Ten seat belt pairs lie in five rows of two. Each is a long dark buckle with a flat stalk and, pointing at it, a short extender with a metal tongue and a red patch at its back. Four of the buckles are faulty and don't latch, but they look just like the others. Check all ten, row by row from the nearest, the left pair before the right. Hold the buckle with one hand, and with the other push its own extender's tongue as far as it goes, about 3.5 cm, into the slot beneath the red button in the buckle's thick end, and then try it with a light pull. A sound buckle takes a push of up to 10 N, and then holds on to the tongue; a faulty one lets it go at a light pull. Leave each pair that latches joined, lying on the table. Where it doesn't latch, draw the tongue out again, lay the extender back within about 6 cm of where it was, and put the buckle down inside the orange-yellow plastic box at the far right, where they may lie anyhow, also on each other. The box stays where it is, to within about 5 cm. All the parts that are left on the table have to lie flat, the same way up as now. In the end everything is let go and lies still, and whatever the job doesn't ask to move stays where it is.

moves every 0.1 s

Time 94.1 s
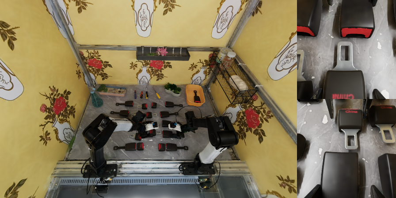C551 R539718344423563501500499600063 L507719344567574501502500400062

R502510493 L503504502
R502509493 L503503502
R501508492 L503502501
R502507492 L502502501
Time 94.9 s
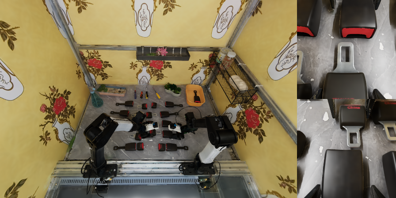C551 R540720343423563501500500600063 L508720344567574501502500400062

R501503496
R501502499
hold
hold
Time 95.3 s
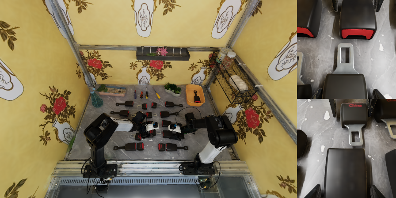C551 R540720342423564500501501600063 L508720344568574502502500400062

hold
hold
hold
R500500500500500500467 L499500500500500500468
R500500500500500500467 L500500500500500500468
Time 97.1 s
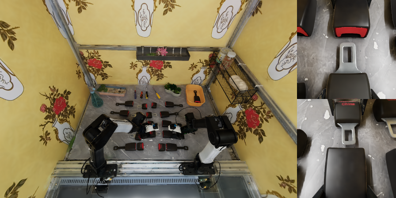C551 R540720342423564500501501600047 L508720342567574501502500400051

R499497501 L500497497
R499497501 L500497497
R499497502 L500497497
R499497503 L500497497
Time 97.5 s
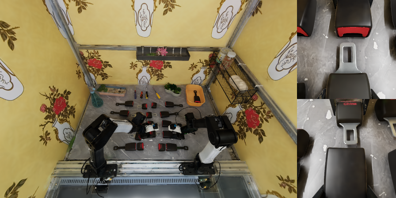C551 R540720341423564499500503600047 L508720342567574501501501400051

R498497503 L500497497
R498497504 L500497498
R498498503 L501497499
R499498503 L501497501
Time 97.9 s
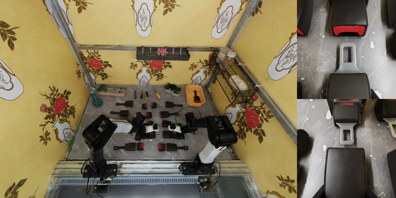C551 R540720342423564499500502600048 L507720341567574500501500400051

R499498503 L501497502
R499498502 L501498502
R498498502 L501498502
R498499501 L502498502
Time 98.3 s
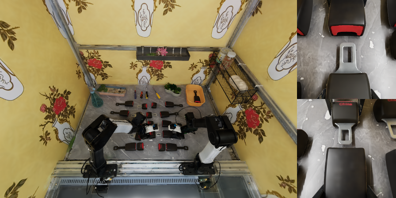C551 R540720342423564499500501600048 L507720341567575500501500400051

L502498502
L502498502
L502498502
L502498502
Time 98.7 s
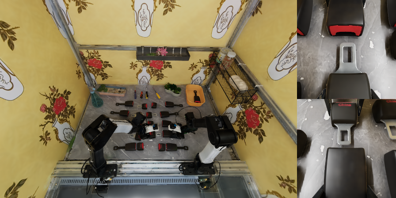C551 R540720343423564500500500600048 L507720341567575500501500400051

L502498502
L501498502
L501498502
L501498502
R499501499 L501498502
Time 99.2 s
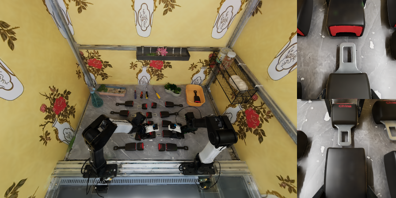C551 R540720343423563500500500600048 L508720341567574500501500400051

R498501499 L501498501
R497502499 L501498501
R496503498499499499490
R495503497
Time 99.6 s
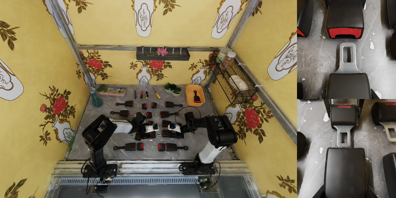C551 R539720343423563500500500600048 L508720341567574501501500400051

R495503497
R495502499499499499490
R495502499
R492502499 L502499500
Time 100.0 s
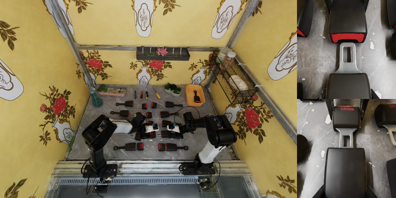C551 R537720342423563498498500600048 L508720341567574501501500400051

R490501500500500500490 L503498500500501499490
R490499500500500502490 L508494501501501496490
R491498500500500503490 L511491502502502494490
R492498499500499504490 L512491502502502494490
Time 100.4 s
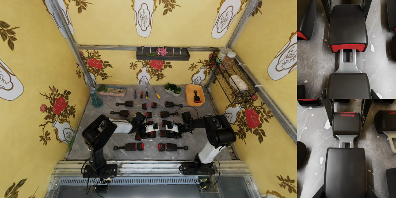C551 R535719343422562498497500600048 L508719342568573501501501400051

R492499497499499503490 L514492500501502495490
R491499497 L516492500501502495490
R490498497 L518492500501502494490
R490497497 L519491500502502494490
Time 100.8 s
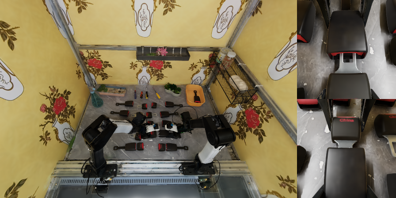C551 R533719343421561497497501600048 L509719341569573501501501400051

R490497497500499502490 L520490501502502494490
R493497498 L519491502502502494490
R493497499501499503490 L519490503502503494490
R495497499501499503490 L518490503503503494490
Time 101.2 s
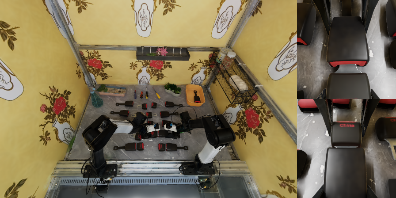C551 R531718342420560496497502600048 L510718341569572501501501400051

R495497498502499503490 L518491502503503494490
R495497498 L517491502503503494490
R495497498 L518491502503503494490
R495497498 L518491502503503493490
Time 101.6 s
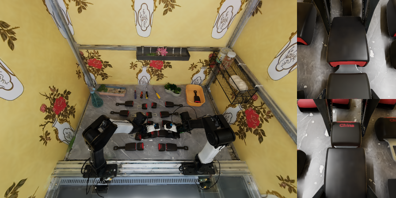C551 R531719343420560497497501600048 L510718341569573502502501400051

R495497498 L517491502503503493490
R495496499 L517490503503503493490
R495495499501498502490 L516489503503503493490
R495495499501498502490 L516489504503503493490
R495495499501498502490 L517489503503503493490
R495495499501498502490 L516489504503503493490
R495495499501498503490 L516489504503503493490
R495495499501498503490 L516489503503503493490
R499498500501499500490 L510494502502502495490
R502500500500500499490 L505497502501501497490
R504502500500501497490 L501500501500501498490
R505503500500501497490 L500501500500500499490
R507504500499502496490 L498503500499500500490
R508505501499502495490 L495505499
R510506501499502494490 L493507499498499501490
R511507501499502494490 L490508498498499502490
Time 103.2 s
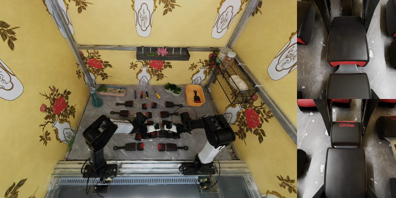C551 R532719342420560497498502600048 L511719341568573501502500400051

R512508501499502493490 L488510498497498503490
R512509501499503492490 L486511498497498504490
R512509501499503492490 L487511497497498504490
R511509501499502492490 L488511496497498504490
R511509501500502493490 L488511496497498504490
R511509501499502493490 L487511496497498504490
R511509501499503492490 L487511497497498504490
R511509501499502492490 L487511497497498504490
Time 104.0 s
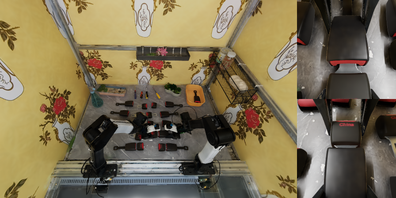C551 R532719342420560497498502600048 L511719341568573501502500400051

R511509502500502493490 L488511496497498504490
R510509502500502493490 L488511496497498504490
R509508502500503493490 L488511497497498504490
R509508502500503493490 L487510497497498505490
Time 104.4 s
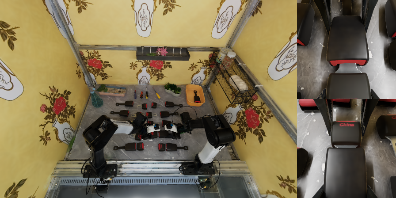C551 R532719342420560496497502600048 L511719341570572501501501400051

R509508502500503494490 L488510497496498505490
R509508502500503494490 L488510497496498505490
R509508502500503494490 L488510497496498505490
R509508502500502494490 L488510497496498505490
R509508502500502494490 L488510497496498505490
R509508502500503494490 L488510497496498505490
R509508502500503494490 L488510497496498505490
R508508502500503494490 L488510497496498505490
R506507502500502494490 L490509497497498505490
R504507502501501495490 L492509498497499505490
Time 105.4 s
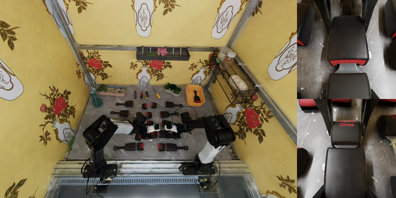C551 R532719342420560496497502600048 L511719340570572501501501400051

R501506502501500495515 L495508498498500504515
R498505502502499496515 L498507499499500503515
R497502502502499497513 L499505499499500503513
R492494500 L501501500
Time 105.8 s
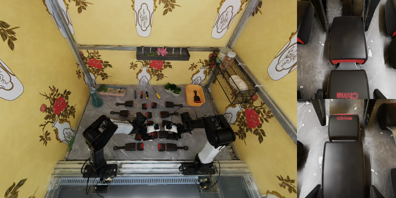C551 R534721342425566498499502600061 L510719340569572501502500400064

R491480500501498503500 L501489500
R491467500501498504500 L501476500
R488452502501498504500 L499459503
R485446502500499504500 L496445506
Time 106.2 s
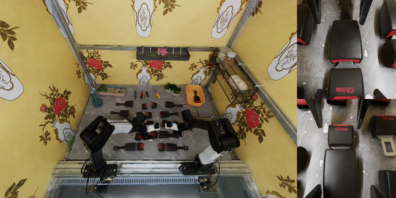C551 R534715344425566500499499600062 L510715340568573500502498400065

R476456501498500503500 L482454510502502499500
R468469501496500502500 L469470510500503500500
R467482501495501501500 L464488506498504501500
R464488507496503501500 L463495503498506501500
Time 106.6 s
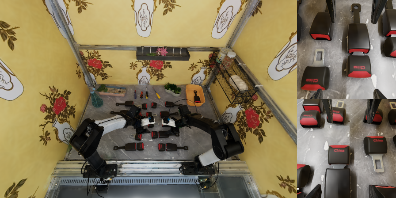C551 R527704345426567500499500600062 L500704346569572503504500400065

R461491512497504501500 L465493503499507499500
R457492517499504501500 L463491505500508497500
R464493517500504502500 L473491502501507497500
R463493517501504502500 L474491502501508497500
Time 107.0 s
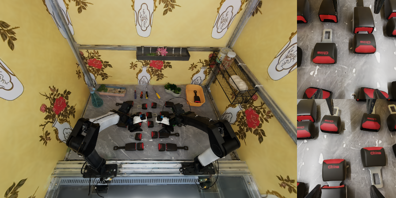C551 R519703348429570500503503600062 L487704350570572501503498400065

R460493517501504502500 L472490504502508496500
R454493518501503502500 L466490508501508496500
R461493516502503503500 L472492506501507497500
R461493516502503503500 L474497502499508497500
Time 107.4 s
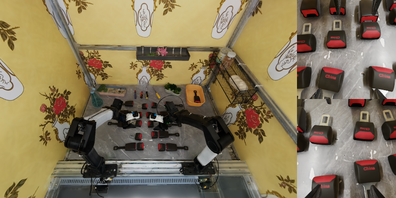C551 R510703352431572503507503600062 L476701355572570502501502400065

R459494516502503503500 L472501500498509497500
R452494518502503503500 L466501503497508497500
R459494514502502504500 L472500502497507497500
R459494513502503503500 L474499500497508496500
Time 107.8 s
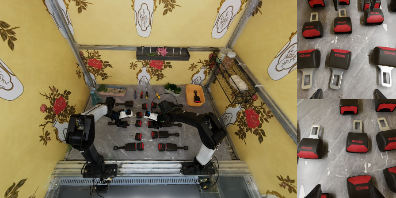C551 R501704357433574506511503599062 L465701359573569501498503400065

R458495514501503503500 L473500499497508496500
R455495514502502503500 L471501501496508496500
R458496511501502503500 L473501500496506496500
R464497508501501504500 L480499496496507496500
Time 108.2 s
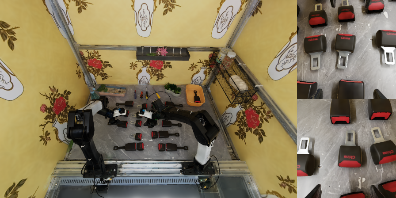C551 R493704361435576509515502599062 L454702363574568499495504400065

R468497506501501504500 L486498493495506496500
R470497504501500504500 L489498494495506496500
R472496503501500504500 L492499494495505496500
R473496502501499505500 L495499493494504496500
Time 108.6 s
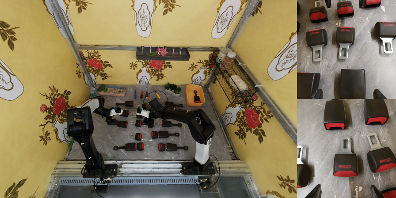C551 R488705364436576511518501598062 L449703364574567497492505400065

R475496501500499504500 L496499493494503497500
R476497500500498504500 L496498494494503497500
R476497498500498504500 L497498494494502497500
R477497497500498505500 L498499494494502497500
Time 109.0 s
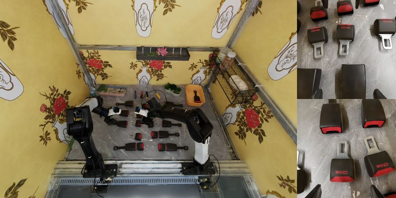C551 R486705365437577512519501598062 L446702364575566497491505401065

R478498496500498505500 L498500493494502497500
R479497497500497505500 L500500494494502497500
R479496497501497505500 L502499494494502497500
R480495496501497505500 L503499493494502498500
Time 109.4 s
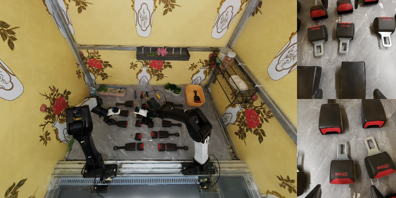C551 R486705365437577512520501598062 L445703365575566497490506401065

R481495495501497505500 L504499493494502498500
R481495495501497505500 L504499493494501498500
R481496495501497505500 L504499493493501498500
R483495497501497505500 L504499493494501498500
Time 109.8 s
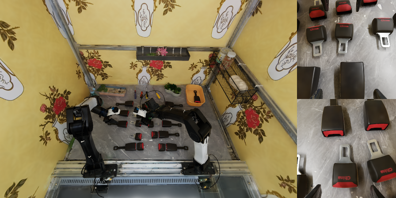C551 R483705364437577511518501598062 L445703364575565495490503401065

R488496499501498505500 L504499494495501498500
R493495501500499504500 L503499495497501499500
R496497500 L502498498
R498499499
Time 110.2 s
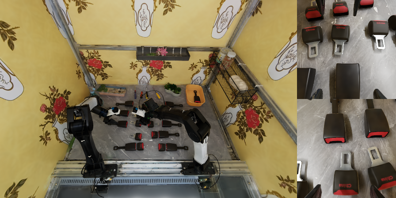C551 R481704364434574511517501598062 L445702363576564492490500401065

hold
hold
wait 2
R501506500 L500506501
R501511500 L500511501
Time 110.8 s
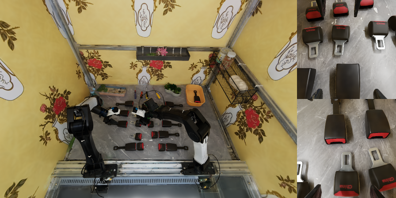C551 R481705364433574510517501599062 L445702363576564492490500401065

R501522499 L500523500
R502529498 L501530500
R503530496 L501530498
R504529495 L500527500
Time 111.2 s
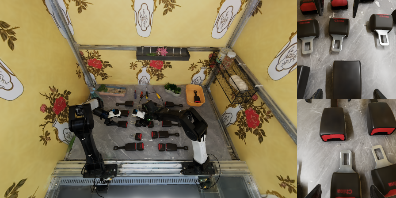C551 R480711365433574510517502599062 L445710362576564491490498401065

R503523497 L500523501
R503519497 L500521501
R503518496 L500519499
R504515496 L501514499
